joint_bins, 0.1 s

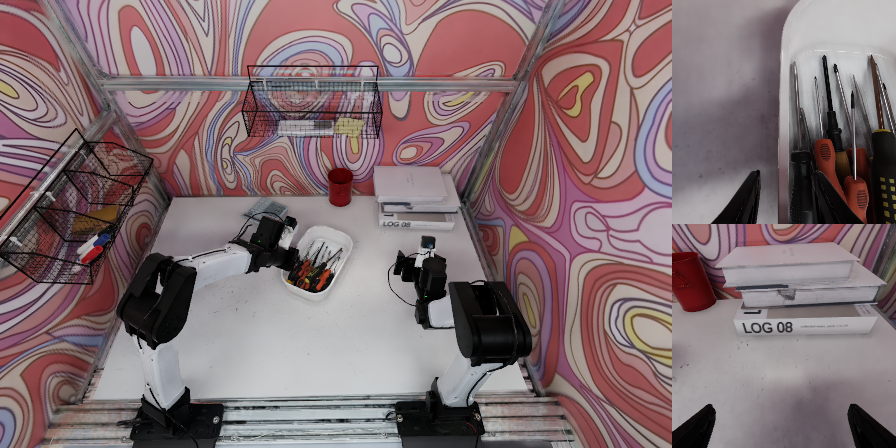R joints 1 99 25 54 3 3, 412 -306 92, 94 -4 -33, -6 -100 -5, 92. L joints -28 112 72 -12 2 -3, 432 70 62, 52 -31 -80, -43 -90 7, 35. Camera -122 -57 883, 64 -1 -77, -1 -100 0

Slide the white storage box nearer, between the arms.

128 128 128 128 128 128 255 128 128 128 128 127 128 94
